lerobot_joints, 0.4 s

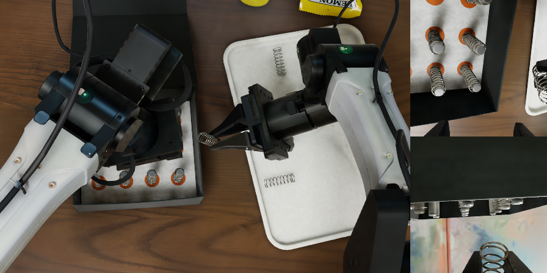R joints 3 120 89 -75 -56 74, 340 -96 124, -19 81 -55, -98 -19 5, 14. L joints -34 107 97 -66 15 -44, 321 -13 172, 6 -34 -94, 15 -93 35, 39. Camera 158 1 872, 24 -10 -96, 0 -99 11
{"right_j1.pos": 2.8, "right_j2.pos": 120.2, "right_j3.pos": 88.9, "right_j4.pos": -75.0, "right_j5.pos": -55.9, "right_j6.pos": 74.2, "right_grip.pos": 15, "left_j1.pos": -34.1, "left_j2.pos": 107.3, "left_j3.pos": 97.3, "left_j4.pos": -65.8, "left_j5.pos": 15.1, "left_j6.pos": -44.5, "left_grip.pos": 43}

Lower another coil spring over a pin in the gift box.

{"right_j1.pos": 3.1, "right_j2.pos": 117.6, "right_j3.pos": 88.6, "right_j4.pos": -74.8, "right_j5.pos": -57.4, "right_j6.pos": 74.4, "right_grip.pos": 0, "left_j1.pos": -36.2, "left_j2.pos": 110.0, "left_j3.pos": 100.4, "left_j4.pos": -58.9, "left_j5.pos": 20.8, "left_j6.pos": -50.9, "left_grip.pos": 44}
